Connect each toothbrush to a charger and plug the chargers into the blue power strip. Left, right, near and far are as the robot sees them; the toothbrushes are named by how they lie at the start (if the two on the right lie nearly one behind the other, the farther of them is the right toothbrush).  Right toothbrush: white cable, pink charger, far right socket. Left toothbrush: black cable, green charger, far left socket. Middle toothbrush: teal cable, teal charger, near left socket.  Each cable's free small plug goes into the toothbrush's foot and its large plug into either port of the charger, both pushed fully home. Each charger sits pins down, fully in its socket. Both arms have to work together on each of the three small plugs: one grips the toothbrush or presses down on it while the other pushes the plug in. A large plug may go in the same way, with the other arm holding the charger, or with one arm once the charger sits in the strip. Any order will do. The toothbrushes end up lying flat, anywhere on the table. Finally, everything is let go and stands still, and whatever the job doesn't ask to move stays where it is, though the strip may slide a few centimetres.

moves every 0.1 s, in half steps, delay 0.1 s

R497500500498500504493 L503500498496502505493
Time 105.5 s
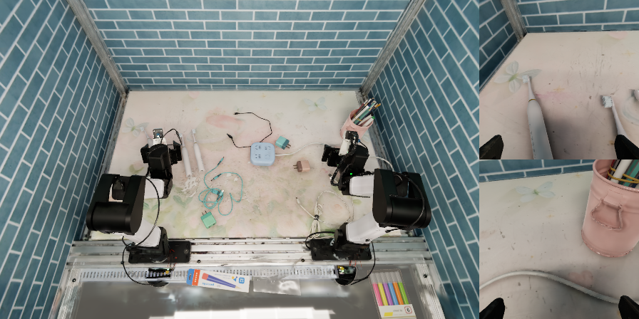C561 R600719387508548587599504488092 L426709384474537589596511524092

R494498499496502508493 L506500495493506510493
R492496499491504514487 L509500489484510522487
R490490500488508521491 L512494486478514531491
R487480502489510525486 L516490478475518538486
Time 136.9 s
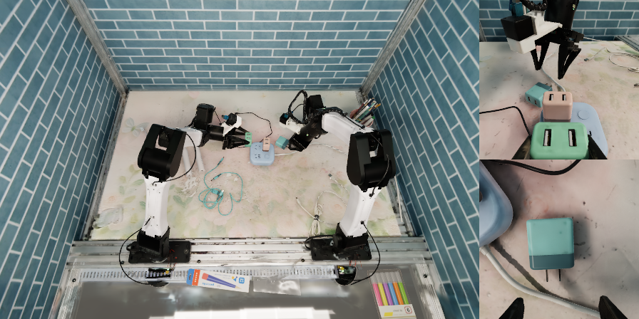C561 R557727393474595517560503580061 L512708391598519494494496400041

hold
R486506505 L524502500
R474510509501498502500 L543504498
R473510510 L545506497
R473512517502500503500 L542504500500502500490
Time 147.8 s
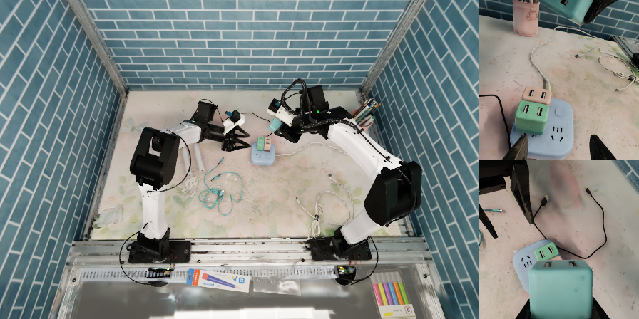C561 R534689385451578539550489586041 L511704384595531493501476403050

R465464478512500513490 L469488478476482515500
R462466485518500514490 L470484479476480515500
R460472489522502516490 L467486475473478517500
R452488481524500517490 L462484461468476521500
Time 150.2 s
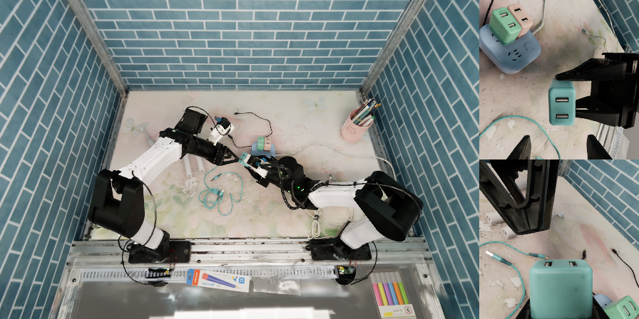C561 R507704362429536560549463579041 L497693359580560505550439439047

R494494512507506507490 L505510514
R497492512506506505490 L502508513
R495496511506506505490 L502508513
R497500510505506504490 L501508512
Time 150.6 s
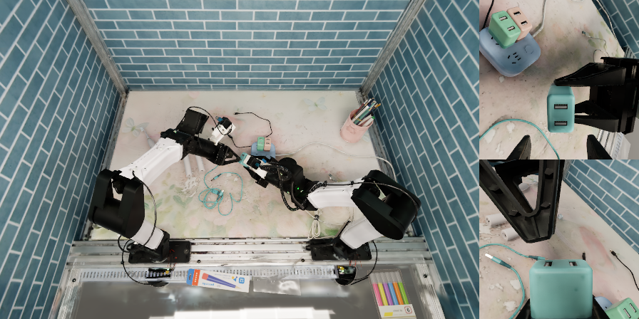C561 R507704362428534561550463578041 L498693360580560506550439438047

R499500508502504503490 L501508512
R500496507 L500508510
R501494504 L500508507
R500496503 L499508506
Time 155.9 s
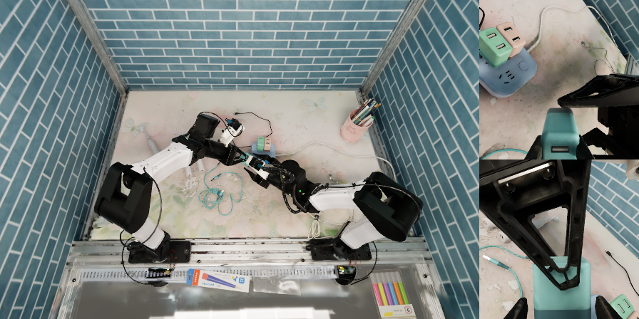C561 R509701361429530563552462576055 L507697362582556510549441435026

R536504506492504496500
R539518534485504493492 L501502502497498507490
R538516556484504494492 L504502505495494511490
R522510548486500495494 L505500506497494510490
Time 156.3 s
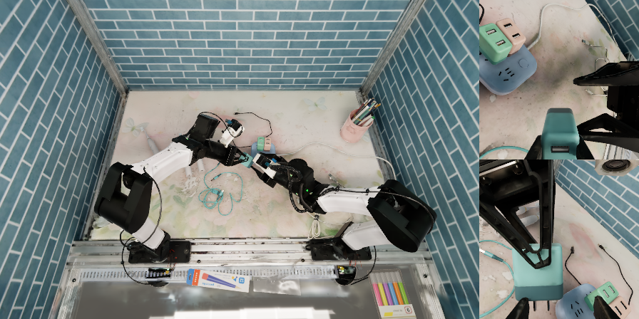C561 R516701363432533565555464576050 L507698362581558509549440437026

R511508553488498497491 L508496514499488516490
R512512558488496497492 L514498509495488521490
R518512573486498495500 L517500513493484527490
R513510549489496495500 L507504517495484521490
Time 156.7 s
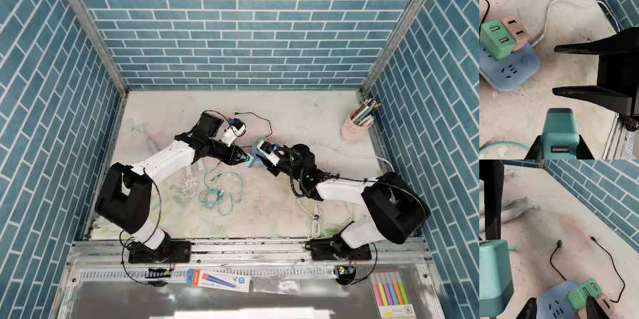C561 R519702375434537565557468576040 L508696362577563511555443439026

R512510543489494495492 L504518519493480525490
R513514549489494495492 L503530518488478528490
R520516569486496495500 L511524522489476533490
R516512550489496495500 L510518520493482525490
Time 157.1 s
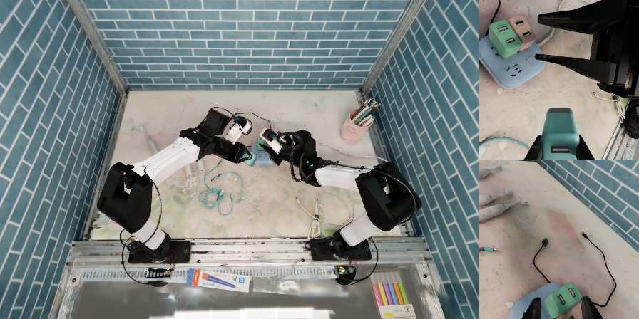C561 R522703385435541564558471576033 L510695363570570514564447445026

R513512545489496495500 L504520519493480525490
R515516548488496497500 L501526519493478527490
R520518569485498496500 L508524521491476531490
R521516549488498497500 L507522520494480526490
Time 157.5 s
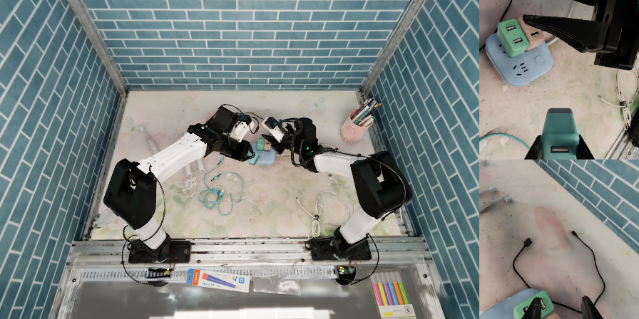C561 R525703396437544564559474577033 L512695364562577517573452451026

R517514544488496497500 L506524518494478526490
R516518546486496495500 L500528517494476529490
R519518568484498494500 L505528521493474532490
R519518548486498495500 L503524518496480525490
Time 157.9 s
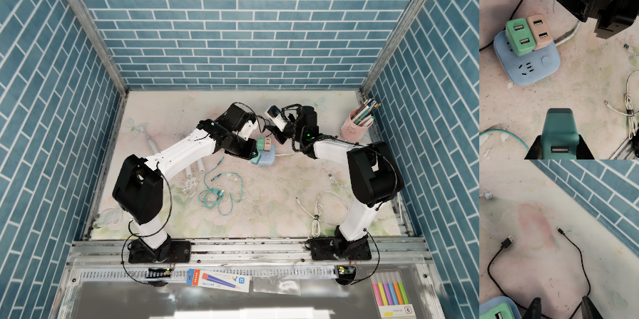C561 R528704407438547563560476577033 L514696365552583519581459458026

R520520545486498495500 L502528516497478527490
R518524546484498494500 L500530517497476530490
R523524567482498496500 L506532523497474534490
R520520545485498496500 L503528518497480527490
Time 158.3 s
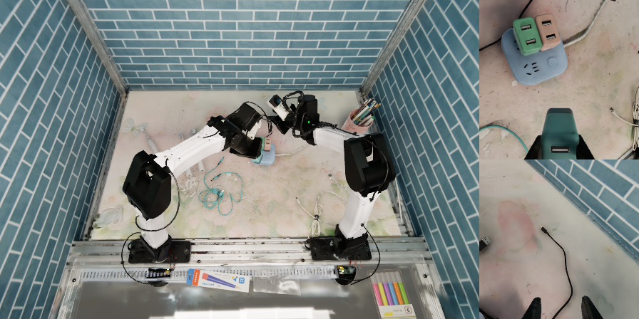C561 R532705418440550562561479576033 L517697366543588521587466466026

R522522541485498496500 L496532515498478528490
R519524543482498496500 L493534515498476531490
R520524565482500496500 L501534519499472533490
R527524565480502497500 L503536518500470537490
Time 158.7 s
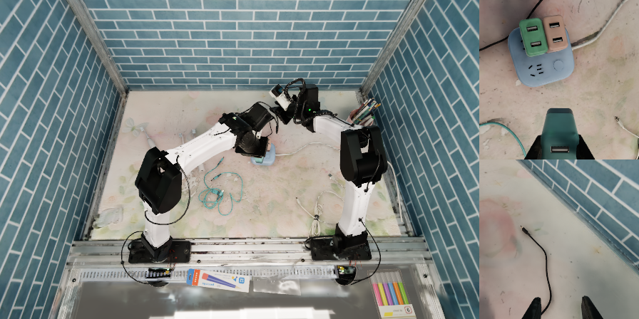C561 R535705429442554561562481576033 L519698368532592523593474473026

R526528550479502495500 L498536514498470538490
R520528535478500496500 L491534514500472537490
R513528515480498497500 L481532511501478532490
R510528507483498497500 L478534511501478532490
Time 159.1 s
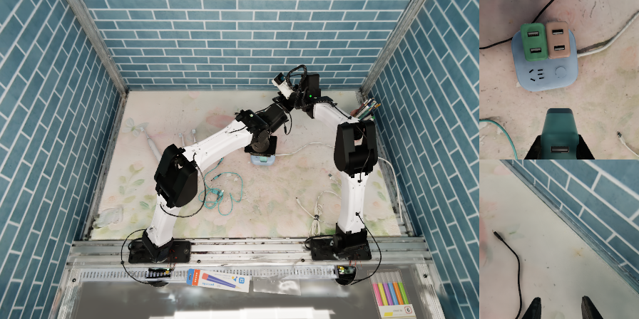C561 R538706440445557561564484575033 L523700369519595525597484484026

R511528505483498497500 L481534514501478532490
R508524504486498498500 L486532515501484526490
R507520500489498498500 L481536514501488522490
R506518491490498500500 L476534515501492519490
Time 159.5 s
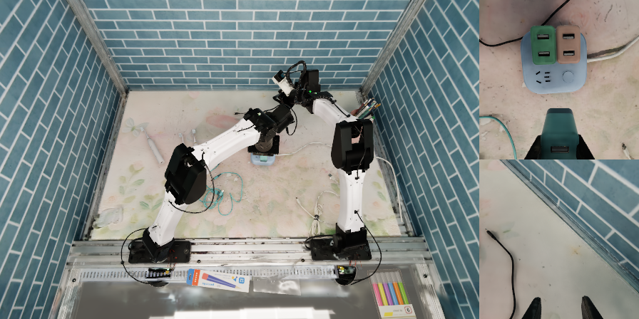C561 R539707443445560558565486575033 L523702370511596525599491491026

R504516492492496499500 L480532520502492516490
R504514495494496499500 L485536521503494515490
R504514495494498499500 L486536525503494515490
R504512495 L485532528504494512490
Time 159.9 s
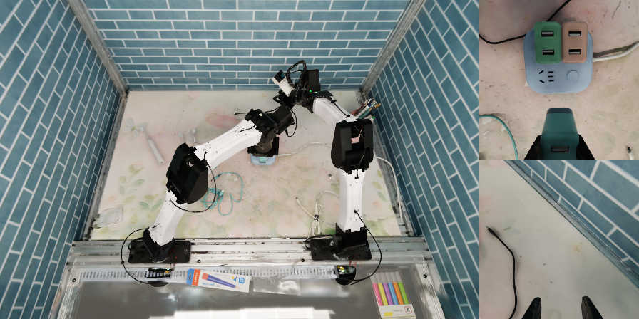C561 R540708442446562557565487575033 L523704370508597524599493492026

R501510494 L485528528504494512490
R500506497 L486524525504496512490
L488520521505496511490
L487520517504496512490
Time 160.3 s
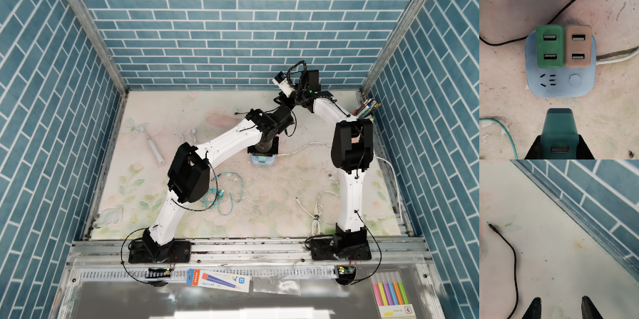C561 R540710441445563555564489576033 L522705372508597524600494492026

L486522518504496512490
L486522518504496512490
L487520512503496510490
L489512508503498508490
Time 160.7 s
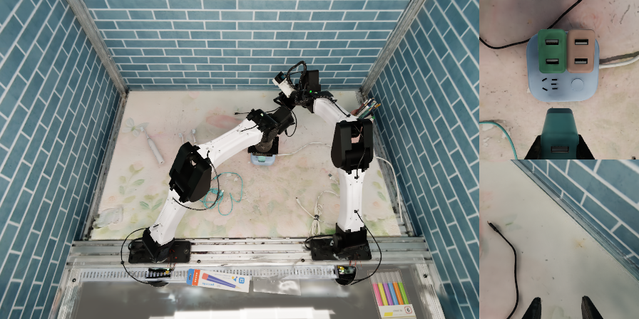C561 R540710441445563555564489576033 L522707373505597525600497493026

L494502505
L496498501
hold
hold
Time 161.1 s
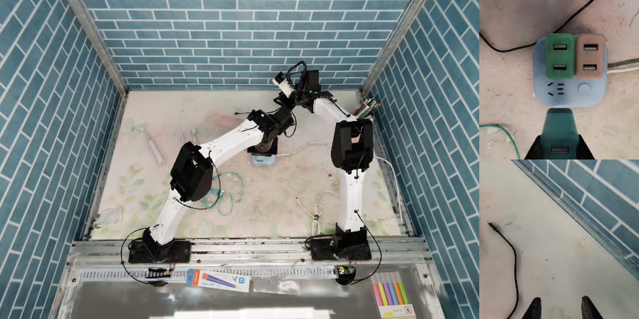C561 R540710441445563555564489576033 L521708374502596527600499494026

hold
L501504509
L504508519503502500490
L506512525
L504512519
L507510517
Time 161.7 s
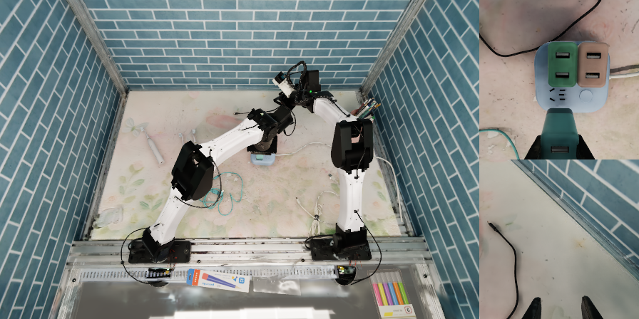C561 R540710441445563555564489576033 L521709376502596527600500495026

L508506519
L511506522504504499490
L509510523504504499490
L508512521506504501490
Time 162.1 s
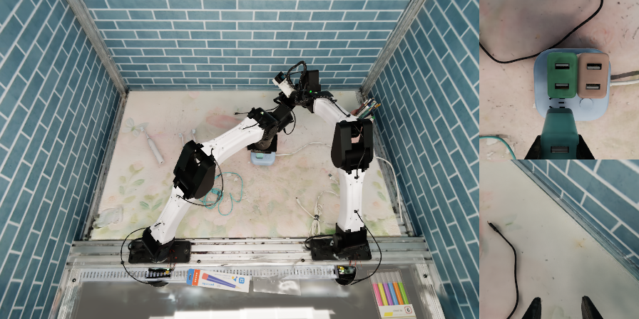C561 R540710441445563555564489576033 L521710378502596528600500494026

L510508517
L511504515
L510500510
L509500509
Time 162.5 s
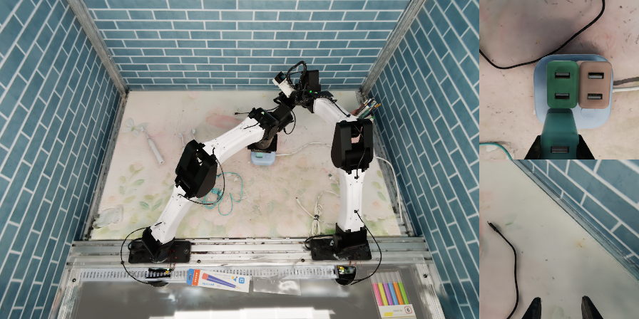C561 R540710441445563555564489576033 L521711380501596529600501494026

L507500507
L507500507
L506500505
L505502504
L504502502
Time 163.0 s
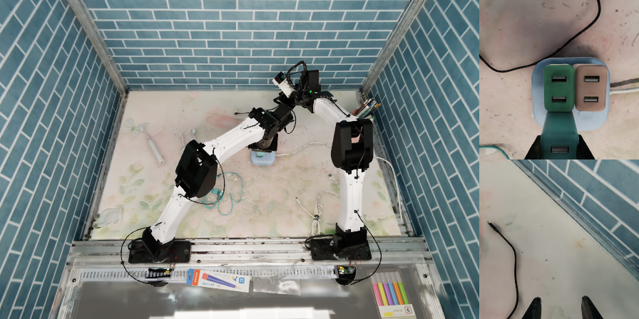C561 R540710441445563555564489576033 L522711380502595530600501493026

hold
hold
hold
hold
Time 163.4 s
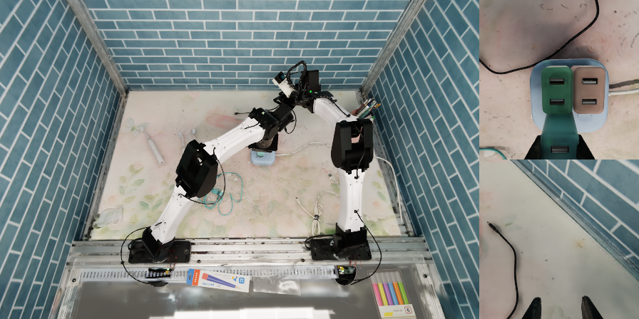C561 R540710441445563555564489576033 L522711381502595530600500493026

L497504500498498497490
L496510498
L496518498
L495524496
L498524497
L499522496
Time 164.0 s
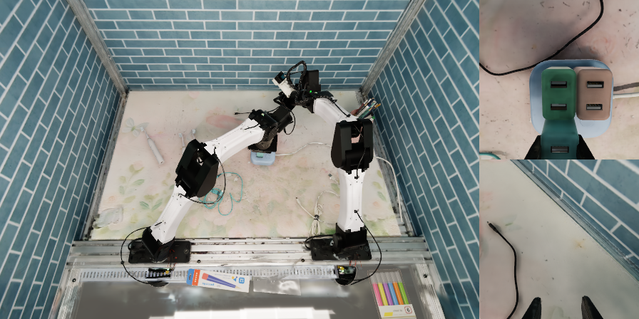C561 R540710442445563555564489576033 L522714381502595530600500493026

L499516496
L498514494
L496516491494500499490
L493522487493500500490
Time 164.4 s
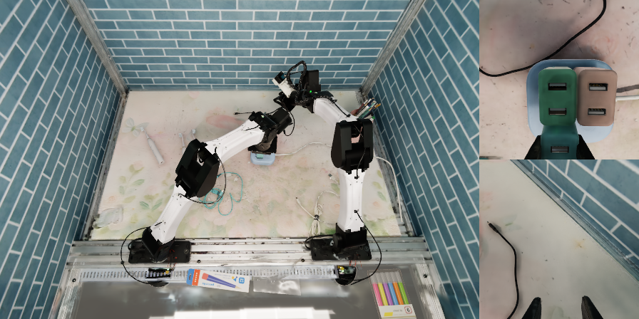C561 R540710442445563555564489576033 L522716381502595530600500493026

L492526486491500501490
L492528486491500501490
L492528486491500501490
L492528486491500501490
L492528486491500501490
L492528486491500501490
L492526486491500501490
L491526487491500501490
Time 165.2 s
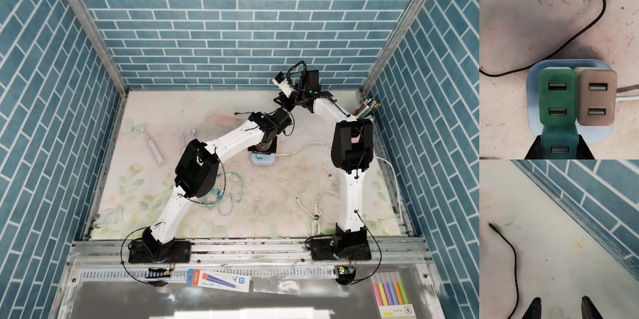C561 R540710442445563555564489576033 L522716381502595530600500493026

L492526486491500501490
L492526486491500501490
L492526486490500503490
L491526487490500503490
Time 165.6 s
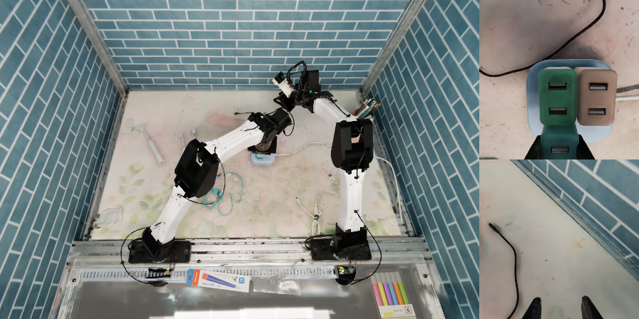C561 R540710442445563555564489576033 L522716381503595531600499493026

L492526486490500503490
L492526486490500503490
L492526486490500503490
L493528483491500504490
L493530480489502505490
L484554467479502512490
L473580453471502518490
L465600441465502523490
L456620428457502529490
L454620429459502529490
L455618431459502529490
L455616431458502528490
L444640415450502533490
L444640415450502533490
L444638415450502533490
L500500500500500500490
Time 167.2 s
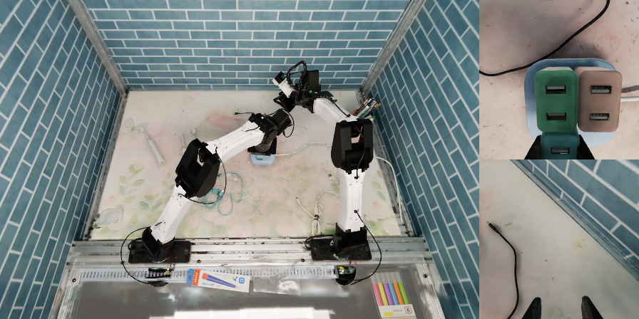C561 R540710442445563555564489576033 L522718381502596529600500493026

L500500500
hold
L498506497
L499506496497500502514
L498506497497500502511
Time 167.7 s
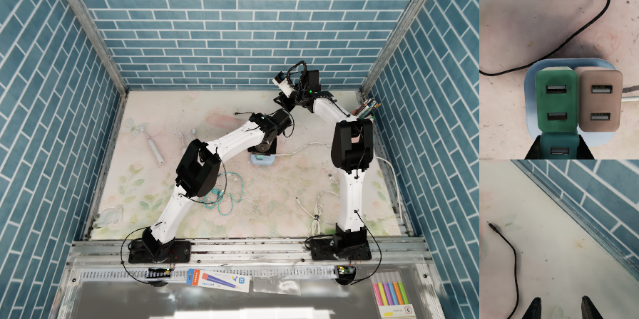C561 R540710442445563555564489576033 L522718381502596529600501493026

L498506497497500502510
L499500496
L500492497
L502492499
